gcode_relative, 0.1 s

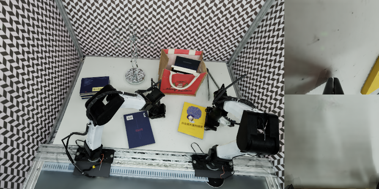R 222 -315 19, 4 5 -100, -96 27 -2, 84. L 245 -59 17, 2 -58 -82, 3 -82 58, 0. Camera -170 45 867, 55 3 -83, 6 -100 0

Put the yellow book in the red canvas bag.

T1 G91 G1 X5.4 Y12.9 Z-0.2 A0.0 B0.4 C3.6 S84.5
